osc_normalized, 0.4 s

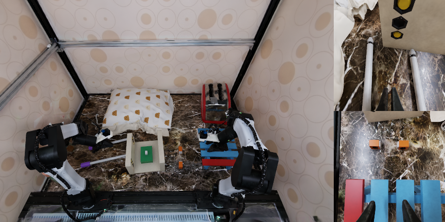R 218 -276 142, -1 49 -87, 100 -2 -2, 40. L 277 261 58, 14 -72 -68, -98 -22 3, 4. Camera -151 -56 866, 64 -1 -76, -1 -100 0

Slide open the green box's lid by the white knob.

[-0.063, 0.270, -0.053, 0.187, -0.013, 0.000, 0.15, -0.128, -0.205, -0.009, -0.178, -0.042, -0.096, 0.94]
